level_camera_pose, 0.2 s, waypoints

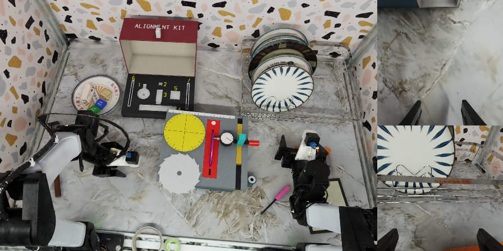R 360 799 330, 17 26 95, 99 -5 -16, 93. L -196 845 254, 49 87 -6, -11 -1 -99, 48. Camera 887, 1 90 43, 100 -1 0
R590700332517526595599495484093 L451711313549587494489499401048

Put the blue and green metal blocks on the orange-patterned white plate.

L450706313548587491496492400048
